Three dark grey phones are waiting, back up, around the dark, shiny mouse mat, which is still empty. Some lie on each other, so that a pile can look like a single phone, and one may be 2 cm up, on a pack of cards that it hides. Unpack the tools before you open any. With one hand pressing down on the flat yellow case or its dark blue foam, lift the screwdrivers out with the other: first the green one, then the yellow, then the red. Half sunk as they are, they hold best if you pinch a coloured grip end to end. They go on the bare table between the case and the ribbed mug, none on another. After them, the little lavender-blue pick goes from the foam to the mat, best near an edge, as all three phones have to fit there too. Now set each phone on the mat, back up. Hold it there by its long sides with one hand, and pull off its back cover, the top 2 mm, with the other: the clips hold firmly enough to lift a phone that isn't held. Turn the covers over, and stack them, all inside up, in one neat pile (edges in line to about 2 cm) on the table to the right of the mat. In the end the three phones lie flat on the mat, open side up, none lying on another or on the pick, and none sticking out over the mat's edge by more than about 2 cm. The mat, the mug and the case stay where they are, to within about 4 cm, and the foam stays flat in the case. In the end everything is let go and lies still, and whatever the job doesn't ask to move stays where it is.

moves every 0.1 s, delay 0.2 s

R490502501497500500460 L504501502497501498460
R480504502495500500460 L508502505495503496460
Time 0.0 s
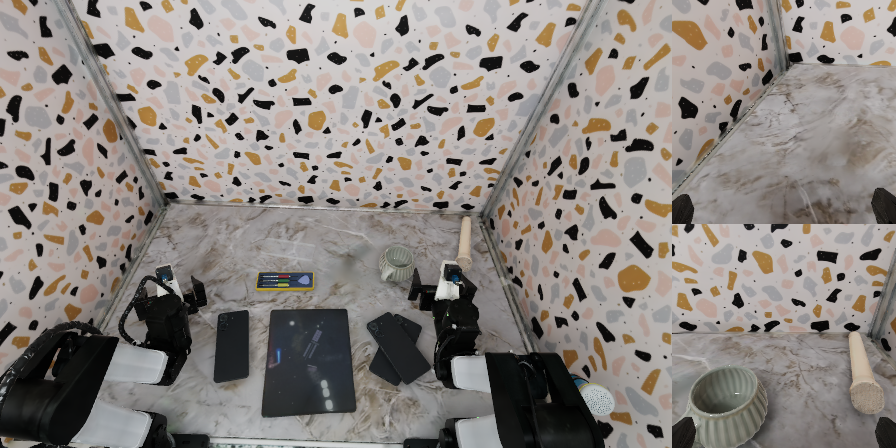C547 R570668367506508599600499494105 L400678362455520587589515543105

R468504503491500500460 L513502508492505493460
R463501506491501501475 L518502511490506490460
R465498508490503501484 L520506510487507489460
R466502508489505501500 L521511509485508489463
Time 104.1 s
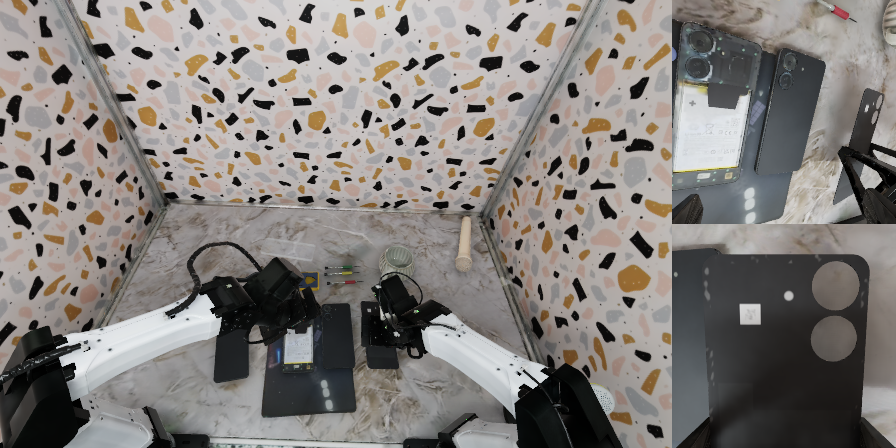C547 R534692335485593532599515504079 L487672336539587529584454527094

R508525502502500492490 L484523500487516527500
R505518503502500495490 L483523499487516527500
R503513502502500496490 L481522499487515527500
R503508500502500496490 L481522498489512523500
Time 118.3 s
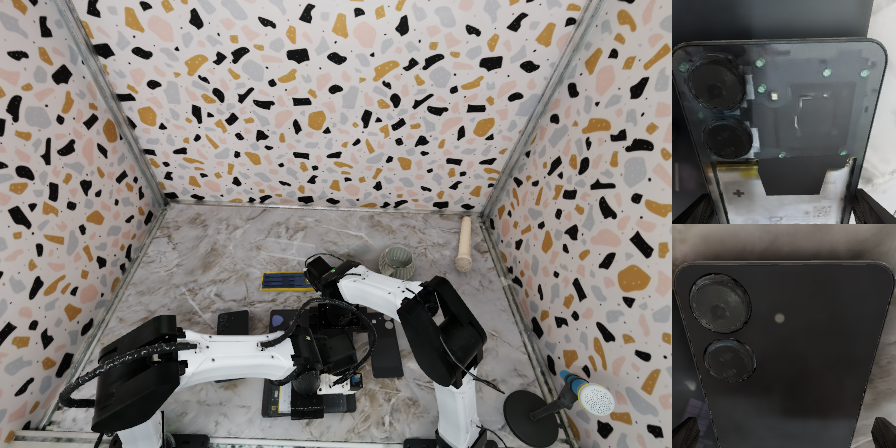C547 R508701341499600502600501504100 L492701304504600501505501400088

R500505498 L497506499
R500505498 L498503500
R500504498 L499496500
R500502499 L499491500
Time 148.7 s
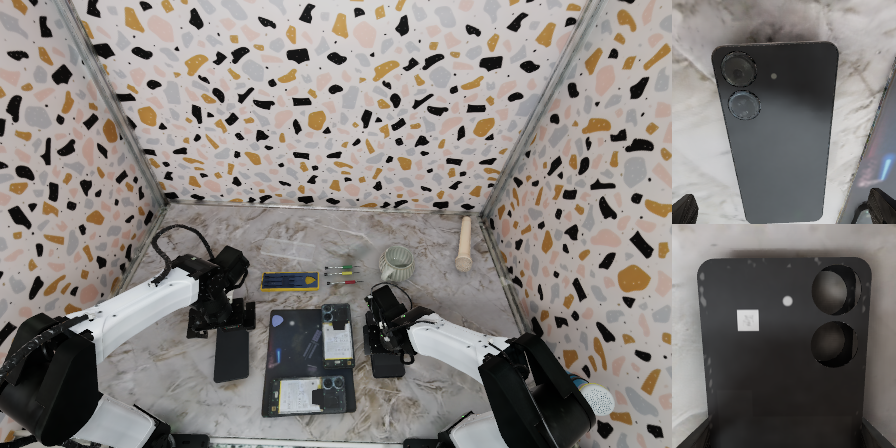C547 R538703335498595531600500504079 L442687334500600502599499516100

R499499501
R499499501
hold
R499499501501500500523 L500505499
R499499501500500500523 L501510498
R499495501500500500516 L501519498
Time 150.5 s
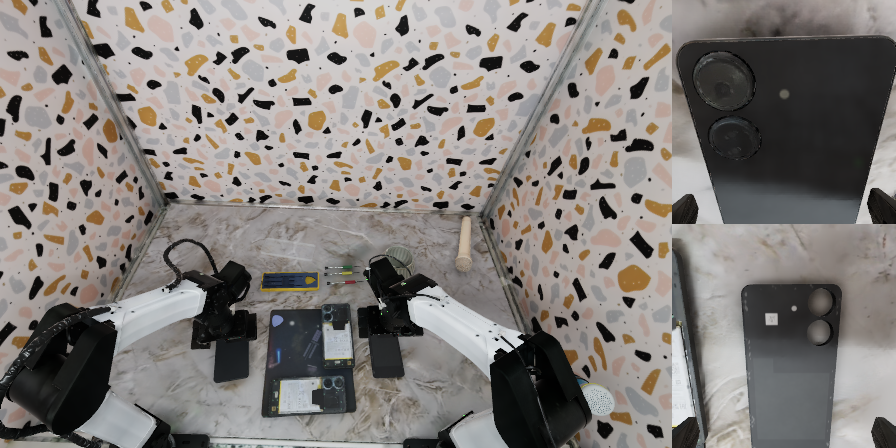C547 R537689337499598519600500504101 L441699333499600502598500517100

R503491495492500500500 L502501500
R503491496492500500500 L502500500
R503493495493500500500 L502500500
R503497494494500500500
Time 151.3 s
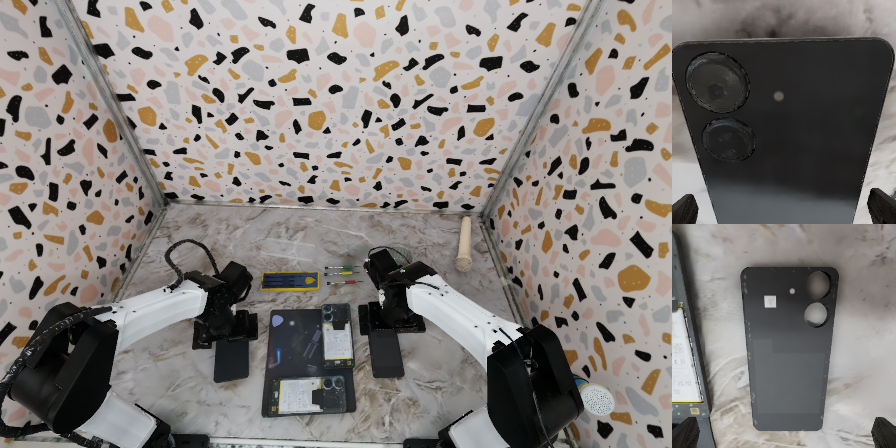C547 R537685336500599511600500505101 L441699333500600502598500518100

R502499498
hold
hold
hold
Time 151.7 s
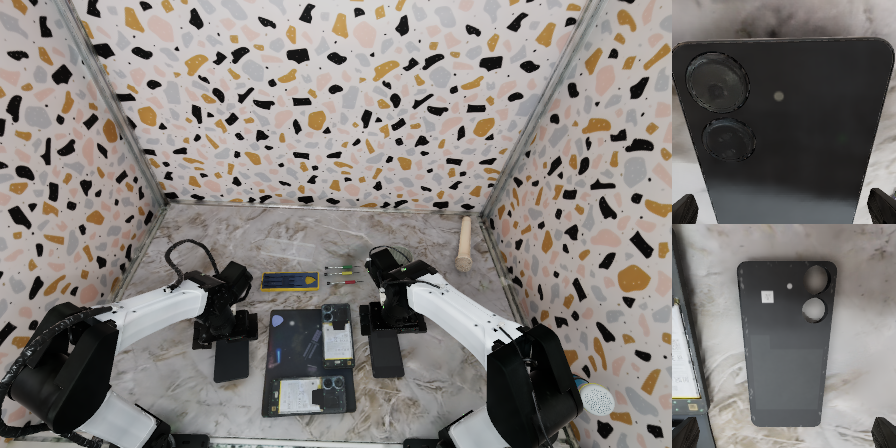C547 R538685335500600509600500505101 L441699333500600502598500518100

hold
hold
hold
L500500500500500500460
L500500500500500500460
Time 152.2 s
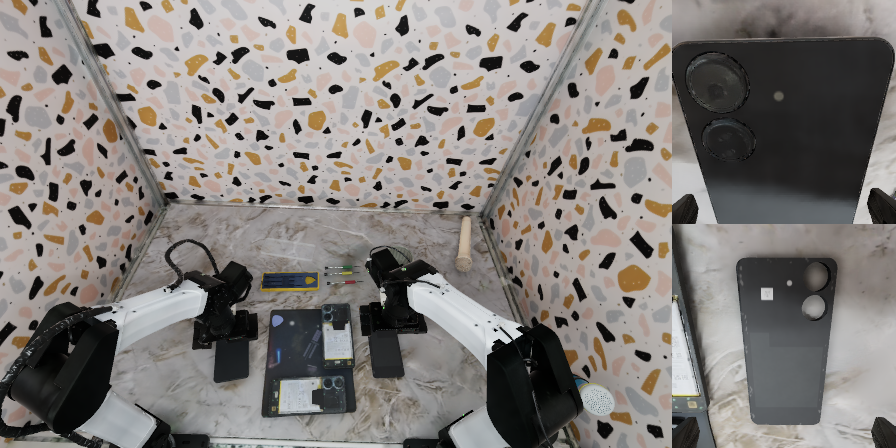C547 R538685335500600508600500505101 L441699333499600502598500518100

L500499500500500500479
L500500500500500500482
L500500500500500500482
L500500500500500500482
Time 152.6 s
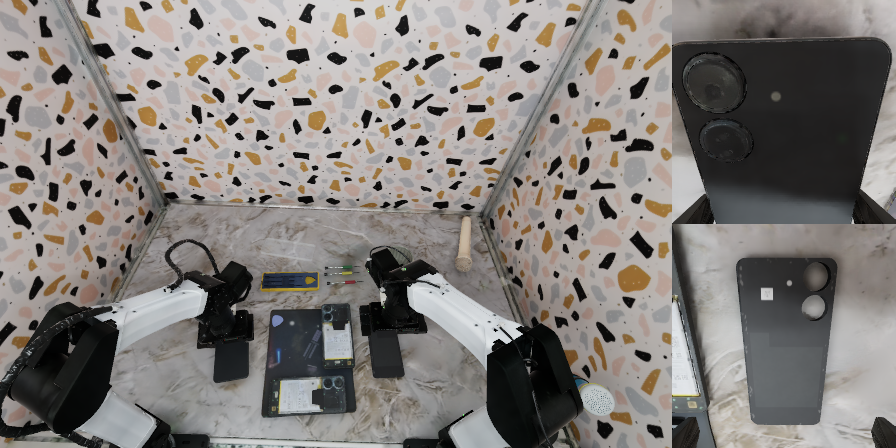C547 R538685335500600508600500505101 L441699333500600502598500518080

L500497500
L500495500
L500491500
L500486500
L508481501500501500490
L518477504501502499490
L532480507502503498490
L540487508501503499490
L542494507
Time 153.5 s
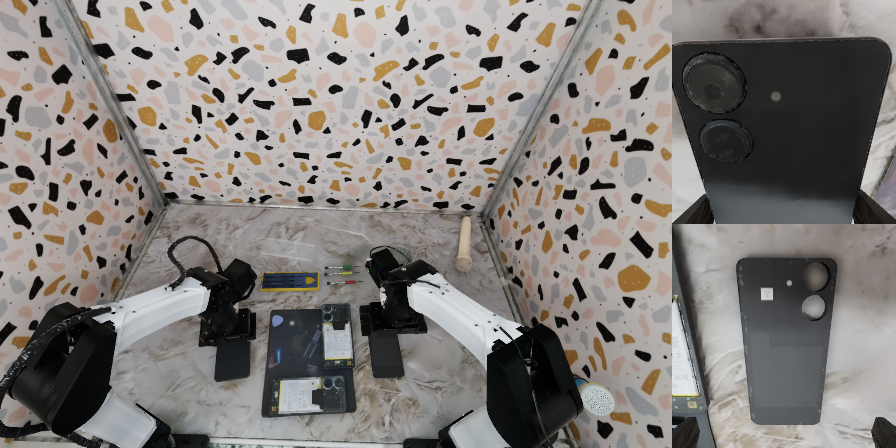C547 R538685335500600508600500505101 L445696333499600502599501515080

L543495507499501499490
L543494508500501499490
L544492508501501498490
L531493506
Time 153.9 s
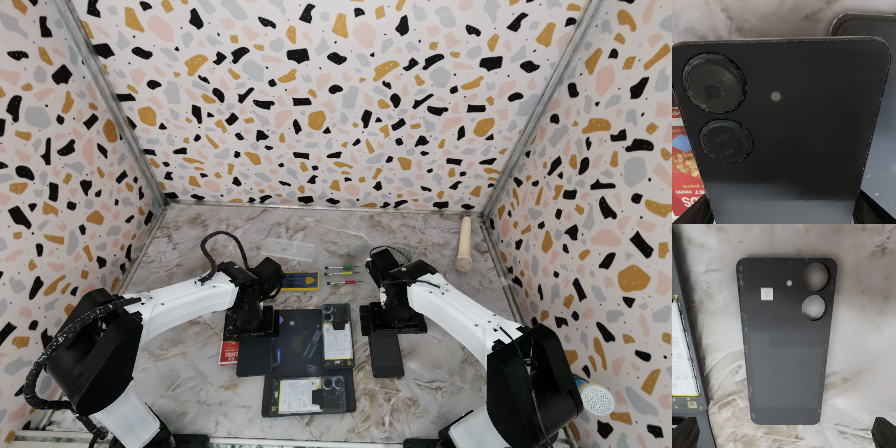C547 R538685335500600508600500505101 L458695335499600501600501510080

L530494505500500499490
L530494505
L533494507500500499490
L531494505
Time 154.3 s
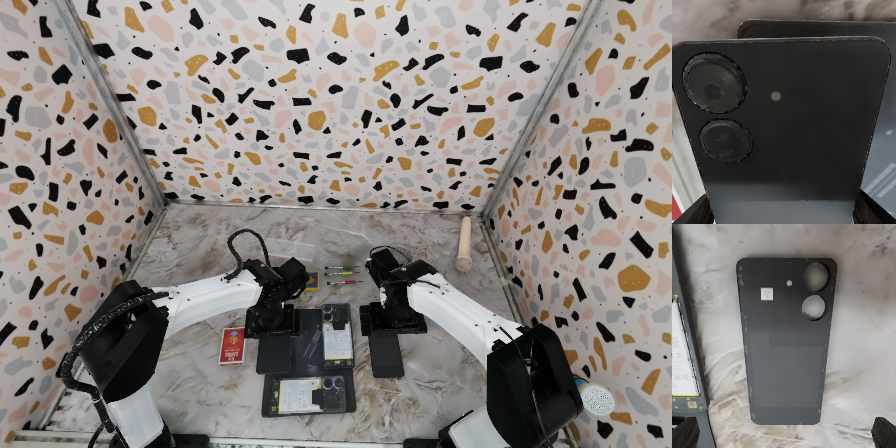C547 R538685335500600508600500505101 L470695337499600502600501507080

L518493502500500499490
L513496502
L511499502
L512501503500500499490
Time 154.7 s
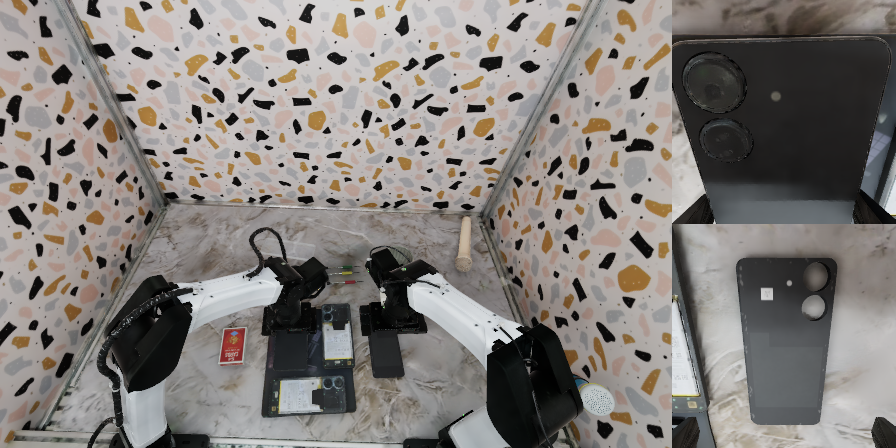C547 R538685335500600508600500505101 L479696338499600502600501505080

L513500503
L513498504
L511496506501500497490
L509497505502500497490
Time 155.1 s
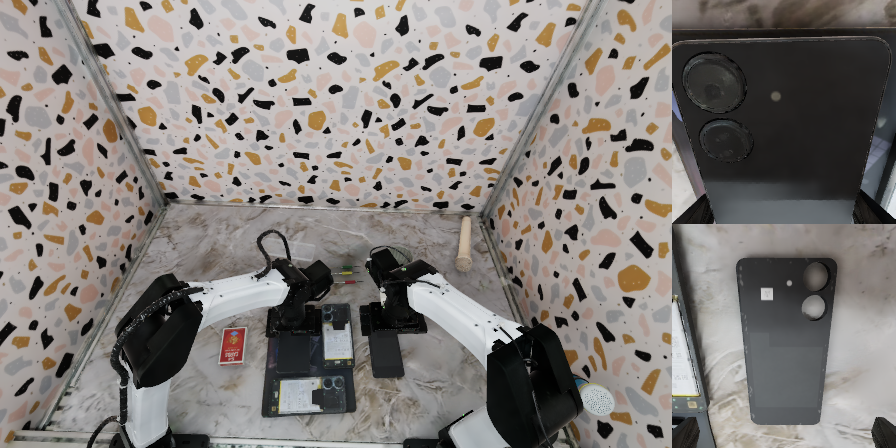C547 R538685335500600508600500505101 L481698337498600501600502504080

L507500505
L506502504
L505502503
L503501502
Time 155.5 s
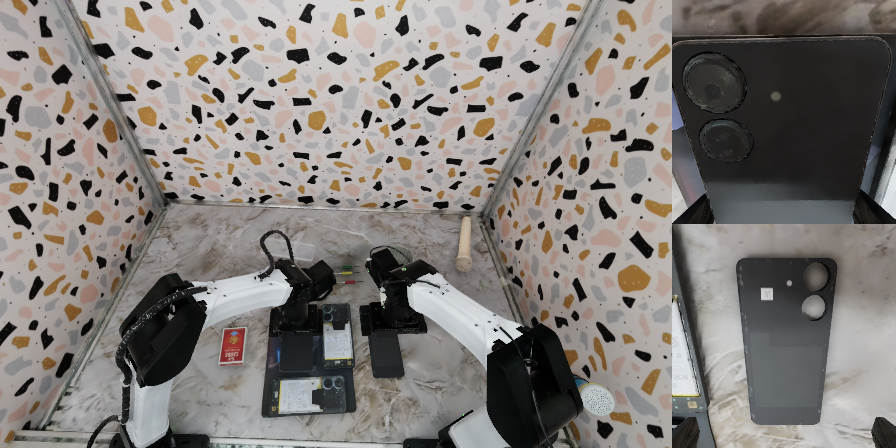C547 R538685335500600508600500505101 L482699338499600502600501504080

L502500501
hold
hold
L501501500
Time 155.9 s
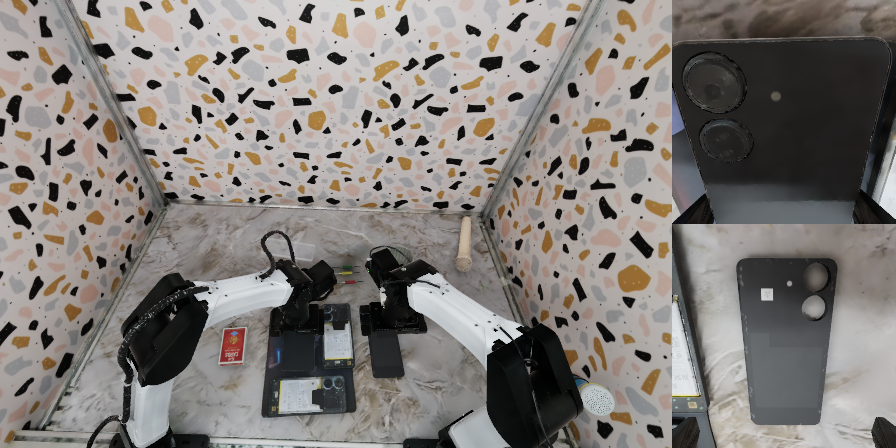C547 R538685335500600508600500505101 L483699339500600502600500504080

L501503499
L501506499
L502508499
L502508499
L502508500
L502506500
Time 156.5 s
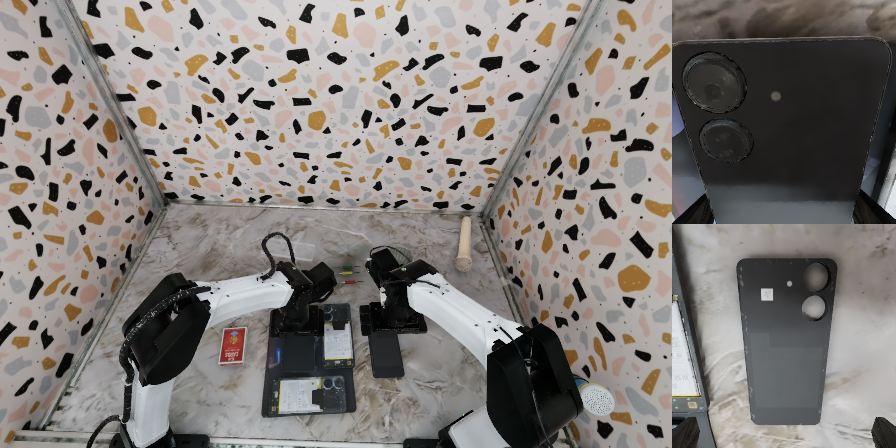C547 R538685335500600508600500505101 L483701339500600502600500504080

L502505501
L502502500
hold
hold
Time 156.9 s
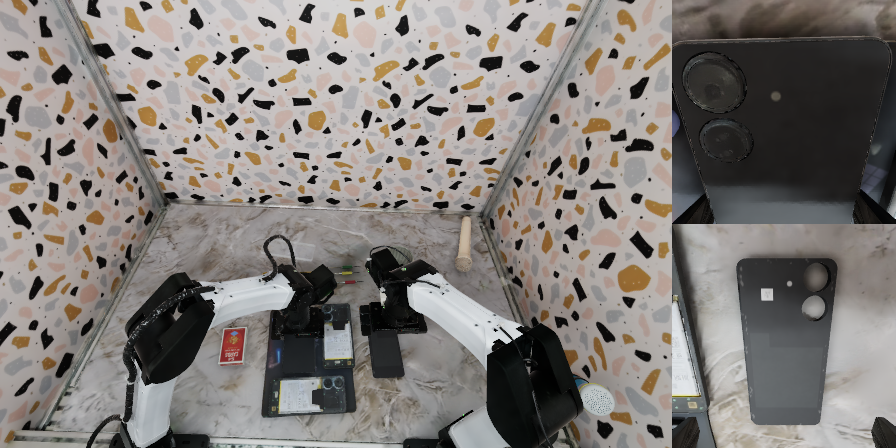C547 R538685335500600508600500505101 L483703339500600502600500504080

hold
L502501500499500499514
L501501500499500500514
L501501500499500500512
hold
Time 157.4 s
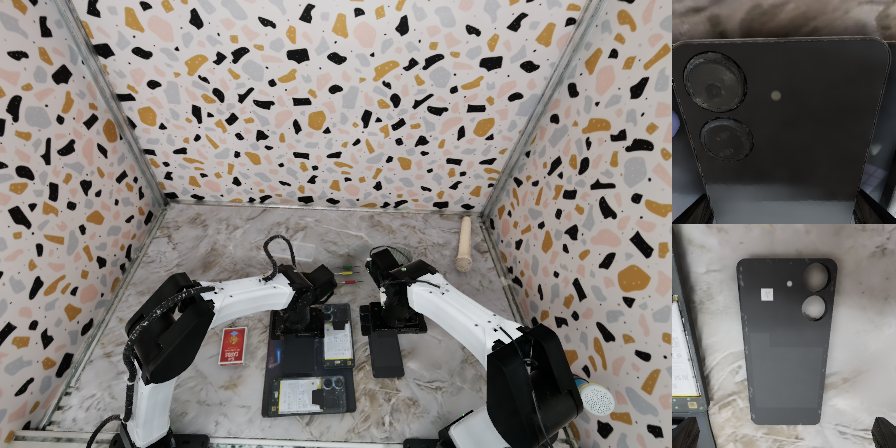C547 R538685335500600508600500505101 L483703339500600502600500504081

hold
hold
L501494500
L501488500
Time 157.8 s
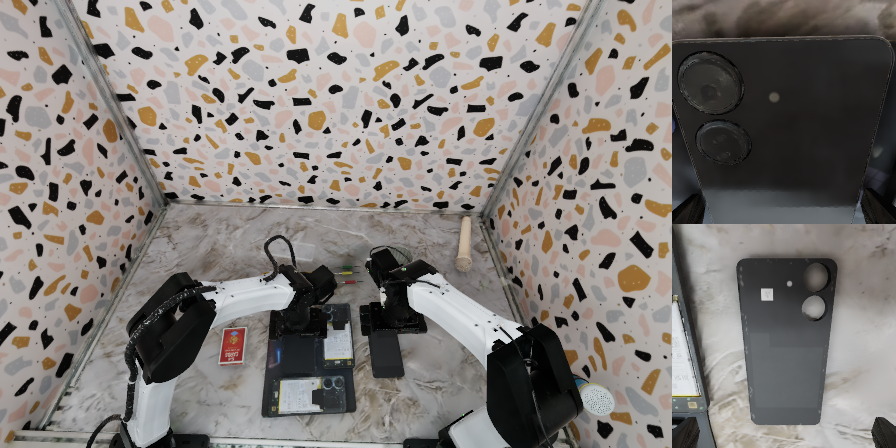C547 R538685335500600508600500505101 L483704339500600502600500504093

L500475499502500500500
L499465497503500500500
L498464490510500501500
L498464486518500500500
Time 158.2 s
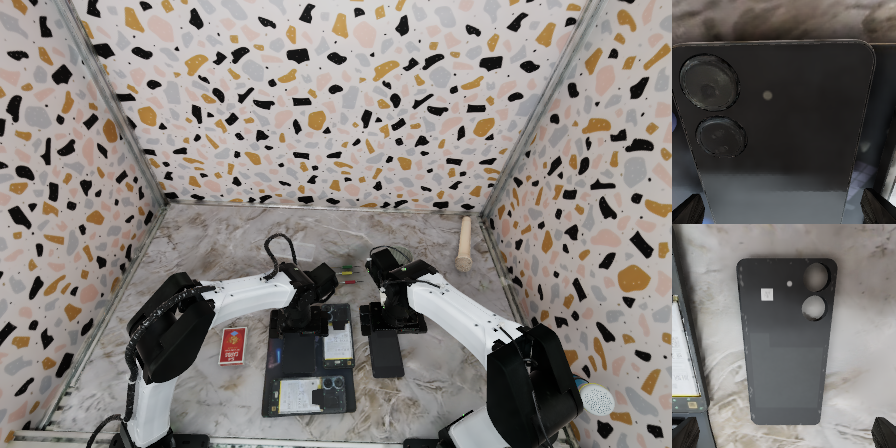C547 R538685335500600508600500505101 L484702339500600501600500504093

L497471483525499501500
L496480484528498501500
R488500501499500500492 L497486490531497500500
R477499501499500500492 L498487494533496499500
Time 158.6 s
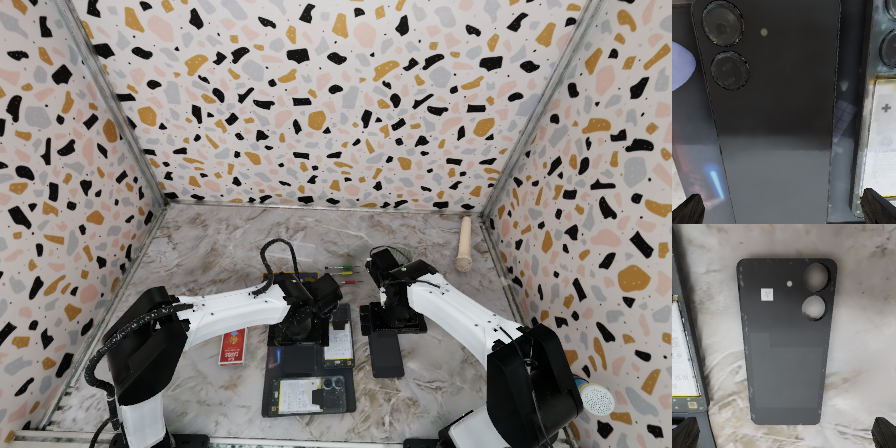C547 R538685335500600508600500505101 L484694331499599514600501501093

R464498503498501500495 L500484498531495498500
R456498500 L501482502529495497500
R455499499497502500500 L501482504527495496500
R469500496497503499500 L498483506521495497500
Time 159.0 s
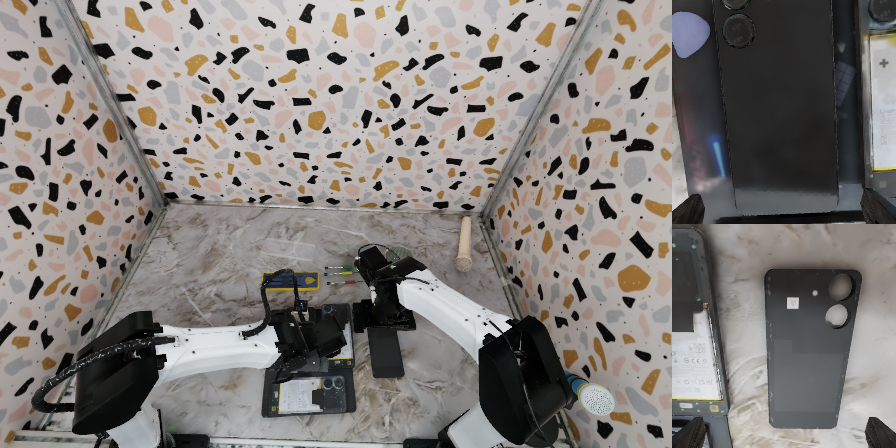C547 R531684337499600509600501506093 L484694323497592538600504499093

R470500496496503499500 L497483505521495497500
R467500496495503499500 L498483502522496497500
R459500497495502499500 L496484498523497498500
R468501495496502499500 L497484500519497498500
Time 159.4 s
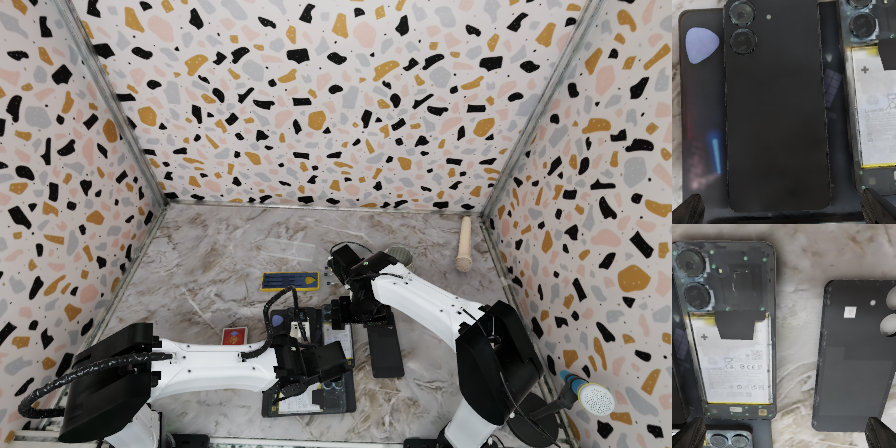C547 R519684338498600508600501506093 L485693322496585553600503502093

R469501493495502498500 L497482502520497497500
R467501493495502498500 L497482501521497497500
R459501495495502499500 L495484498523497498500
R469503493495501499500 L496485499519497499500
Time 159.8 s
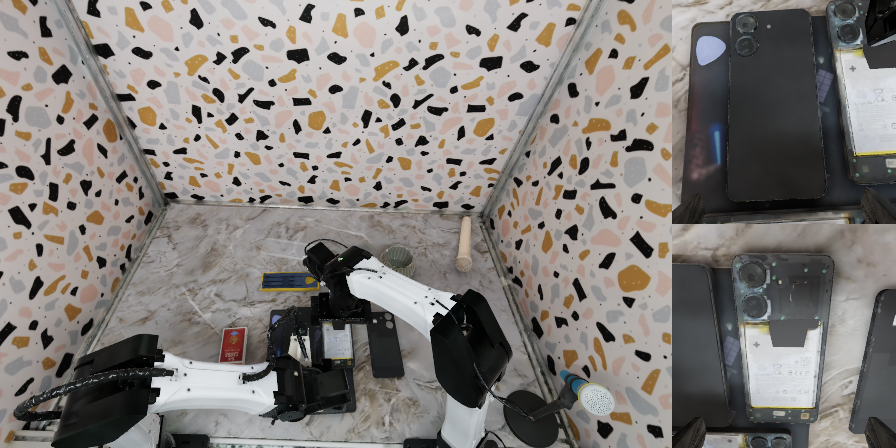C547 R507683340498600507600501505093 L485692318497576565600502502093

R471503491494502498500 L494488502519497499500
R472502491494502498500 L492492504518497501500
R469502492494501498500 L491494504517497502500
R472504490494501498500 L492494503516498502500
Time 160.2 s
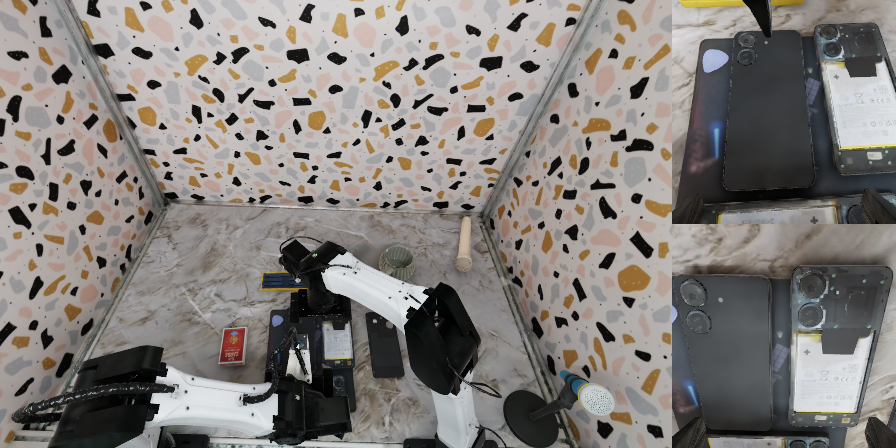C547 R496682341498600507600502504093 L487690315499566575600499502093

R484504489494501498500 L492493505513498502500
R490509489495501497500 L491495510510498502500
R493512489495501497500 L491498513509499503500
R491513490495500498500 L492501515508499503500
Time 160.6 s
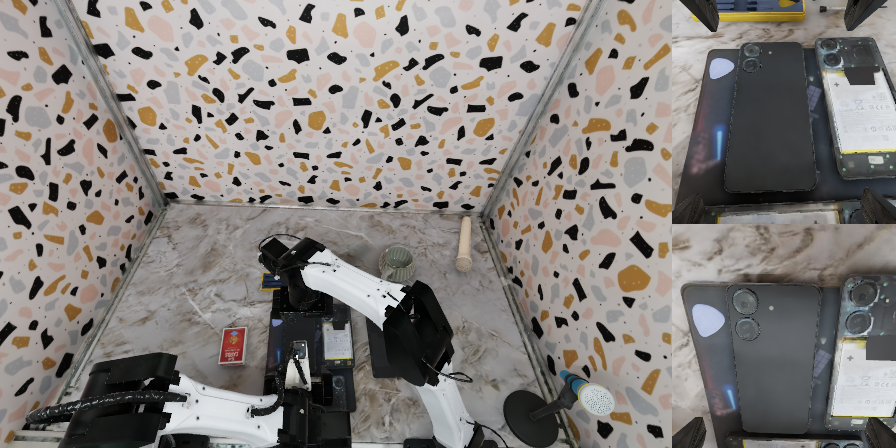C547 R487682342497600506600503504093 L486690315498559581600498504093

R491514491496500498500 L493502515507500503500
R492511492496500499500 L494500515507500503500
R493510493497500499500 L494499514506500503500
R494511493 L495499514506500503500
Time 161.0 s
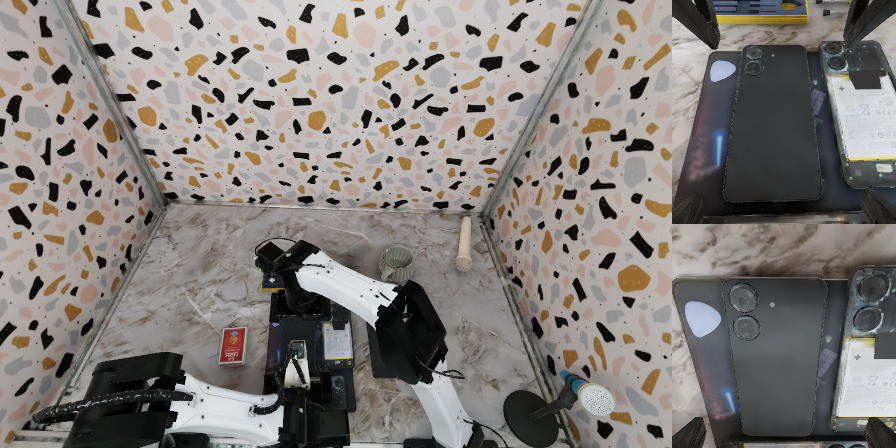C547 R486685341499600504600501503093 L486692316498558582600498504093

R494513493 L494500515506500504500
R494513493 L493500513506500504500
R496513492497499499500 L494498511506500504500
R498512491497499499500 L494496509506500504500
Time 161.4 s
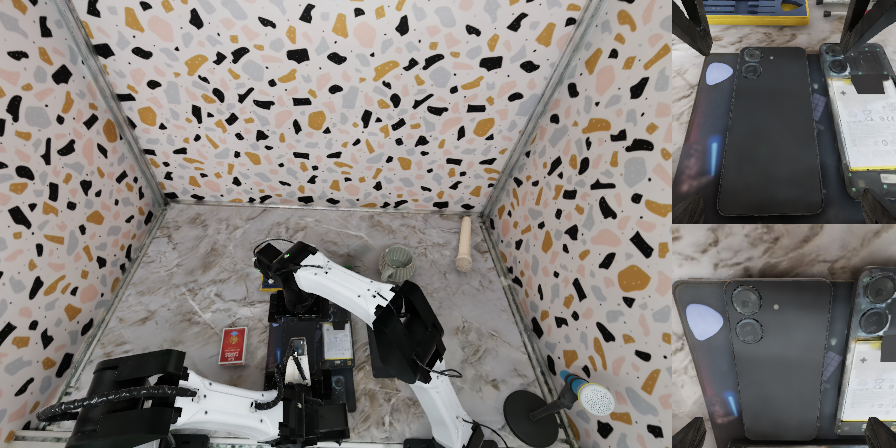C547 R485686341499600504600501503093 L486693318498557582600497504093

R499512491496499498500 L494495508506500504500
R500511490496499498500 L493494508506500504500
R499510490496499498500 L493494508505500504500
R500509491497499498500 L493495507505500504500
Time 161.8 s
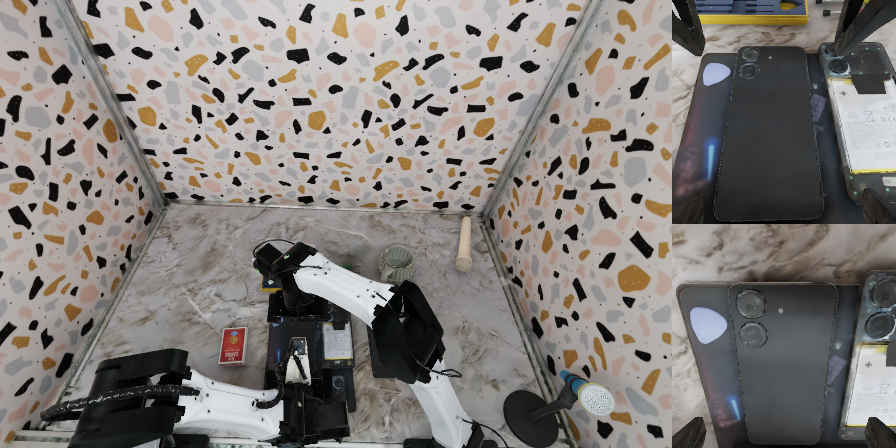C547 R484687341498600504600502503093 L486694319498557582600497504093

R500507493497500498500 L496496504503500502500
R501504496 L498497502
L500498501
hold
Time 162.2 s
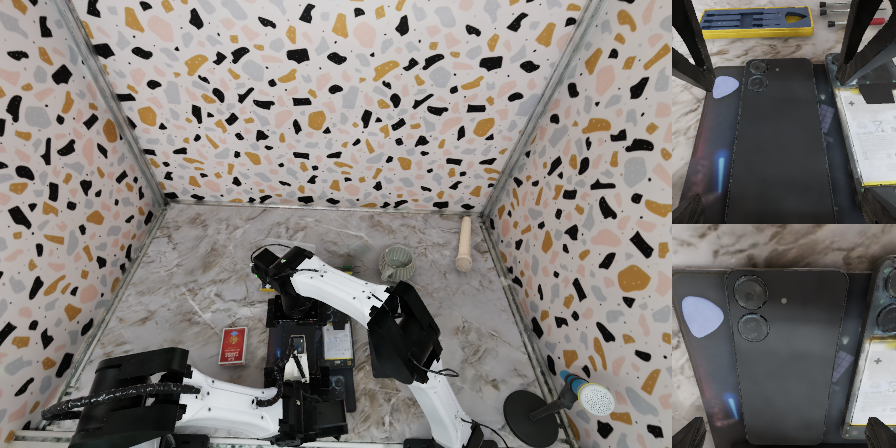C547 R483689339500600502600500504093 L484693321496553585600501504093

R500498501
R500498502
R500498502
R500498501
R500498501
R500498501
R500498501
R500498501
R500503501
R499509500
R499517499
R500524497
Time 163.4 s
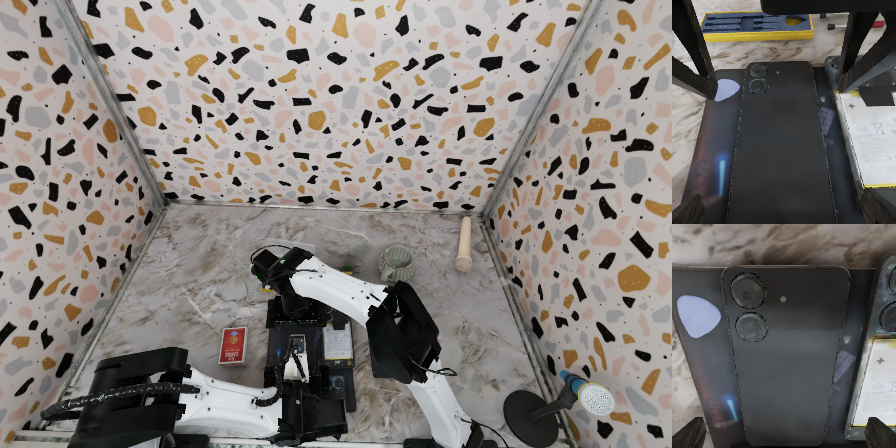C547 R484690339500600501600500503093 L484692321496553585600501504093

R500527497
R498522498
R497519499
R497517498
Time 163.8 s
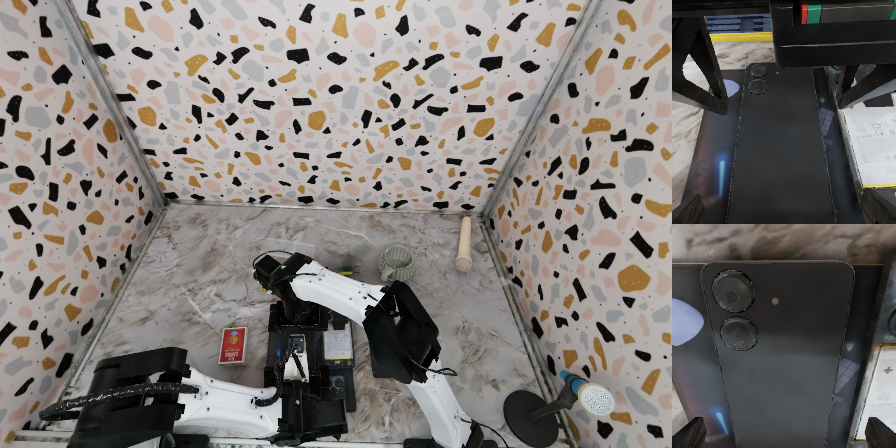C547 R484694338501600500600499503093 L484692321497553585600500504093

R498517498
R498518497
R499517497
R499516496
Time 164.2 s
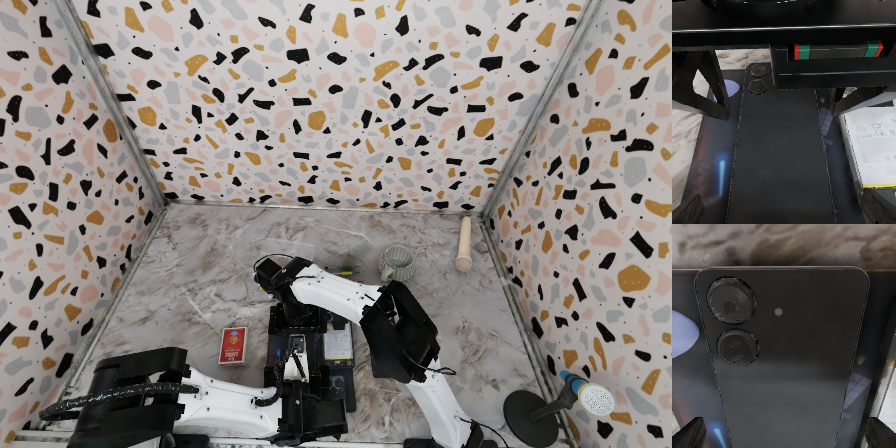C547 R484697339500600501600500503093 L484692321497553585600500504093

R499515497
R499513497
R500511497
R500510496
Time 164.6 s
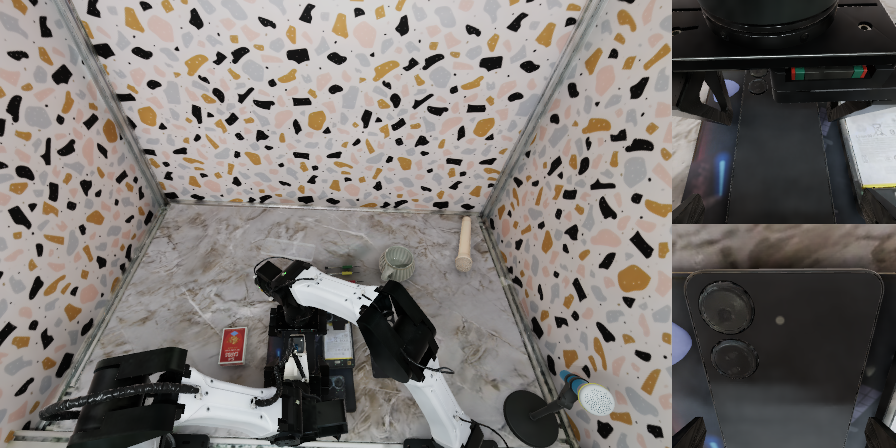C547 R484700339500600501600500503093 L484692321497553585600500504093

R501509496
R501509495
R501508495
R501506496
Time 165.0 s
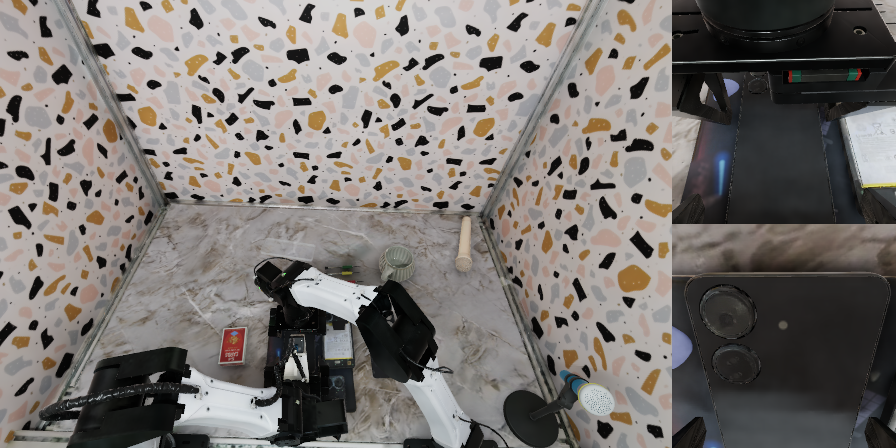C547 R483701339499600501600501503093 L484692321497553585600500504093

R500504499
R500502500
hold
hold
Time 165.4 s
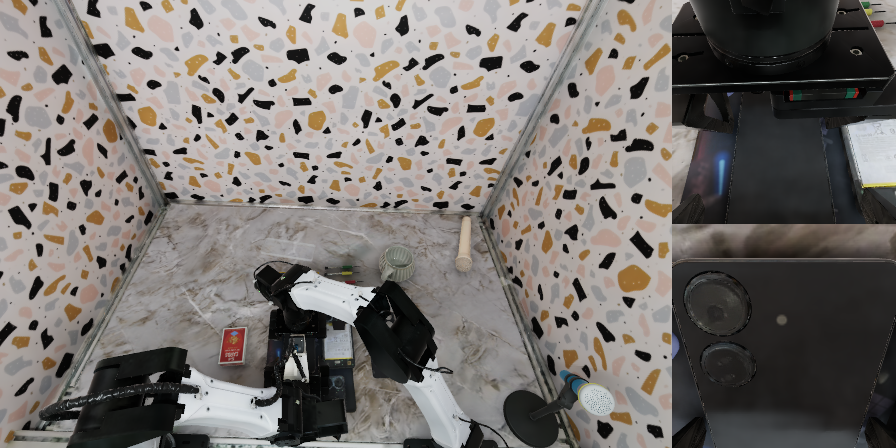C547 R484702338500600501600500503093 L484692321497553585600500504093

hold
R501500500500500500468
R501500500500500500468
R500500500500500500482
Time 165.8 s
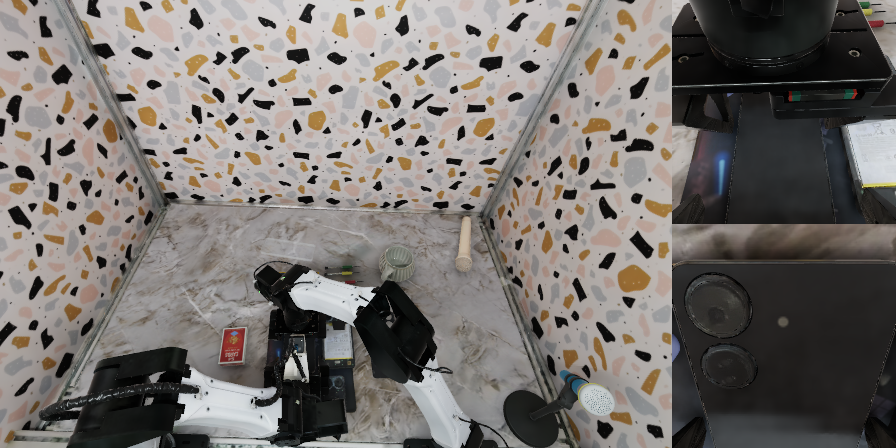C547 R483702338500600501600500503086 L484692321497553585600500504093

R500500500500500500482
R500500500500500500482
R501503500 L499503500
R502505499499500499490 L499506500
R502508499 L499509500
R503511498498500498490 L499511500
R504513497498500497490 L499513499
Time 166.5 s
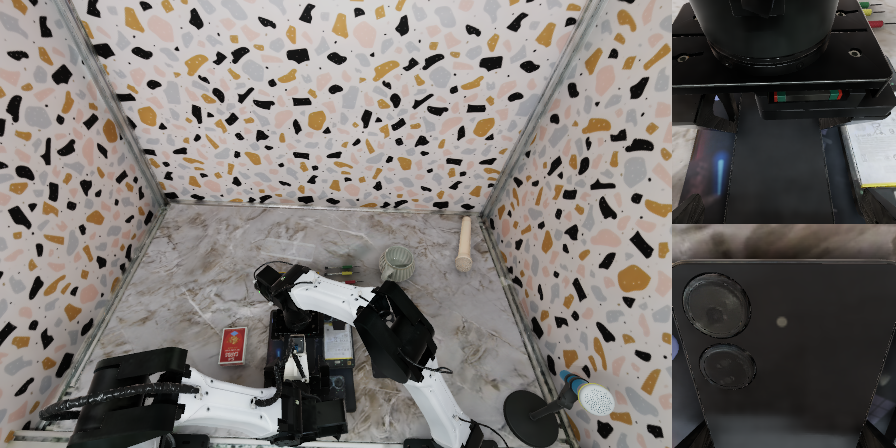C547 R483702338500600501600500503080 L485693321497553585600500504093

R504516497497500497490 L498515499
R504516497497500497490 L497518499
R504516497497500497490 L497519499500500503500
R504515497498500497490 L498516499
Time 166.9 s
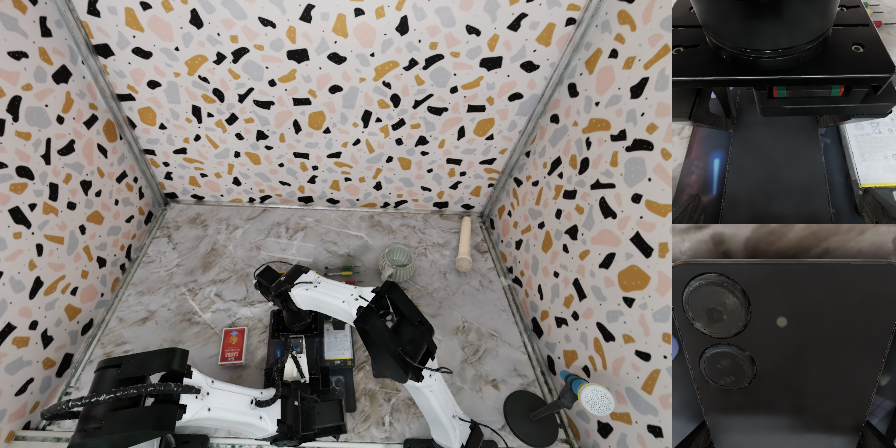C547 R483703338500600501600500503080 L485694321498553585600498504093

R504515497498500497490 L498516499
R504516497497500497490 L498516499
R504515497497500497490 L497515499
R504515497498500497490 L497513499
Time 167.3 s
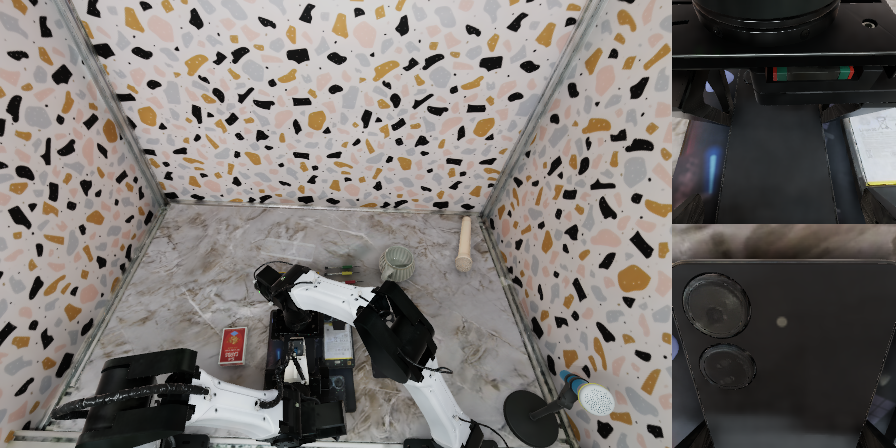C547 R483703338500600501600500503080 L485696321498553585600498504093

R504515497498500497490 L498510499
R504515497498500497490 L497510499
R504515497498500497490 L497510499500500503500
R504515497498500497490 L497510499500500503500
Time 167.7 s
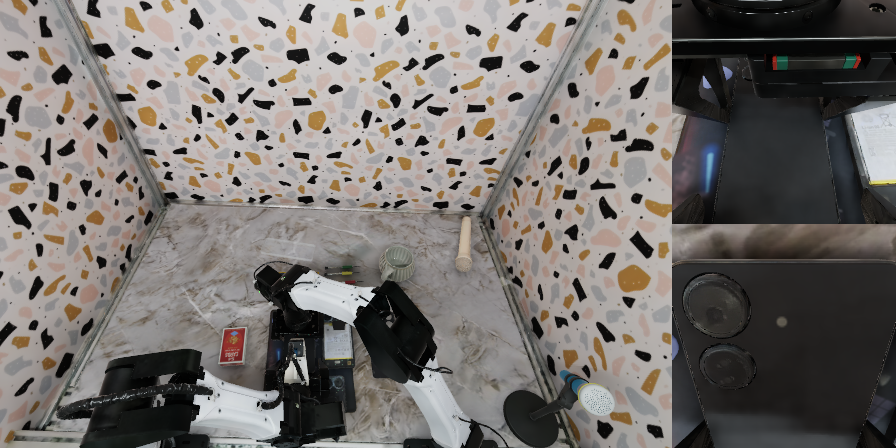C547 R483703338500600501600500503080 L485698321498553585600498504093

R504515497498500497490 L497508499
R504515497498500497490 L498504499
R504515497498500497490
R504515497498500497490
